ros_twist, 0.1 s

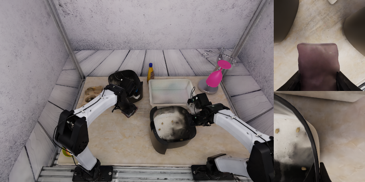R 244 -233 109, 30 13 -94, 15 -98 -9, 4. L 302 120 155, 22 -17 -96, -66 -75 -1, 53. Camera -176 53 880, 65 2 -76, 0 -100 -3

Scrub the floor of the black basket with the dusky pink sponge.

right_twist: {linear: {x: 0.017, y: 0.006, z: 0.138}, angular: {x: 0.01, y: -0.28, z: 0.15}}
right_gripper: {position: 0.000}
left_twist: {linear: {x: 0.029, y: 0.111, z: -0.090}, angular: {x: 0.01, y: -0.05, z: 0.00}}
left_gripper: {position: 0.013}
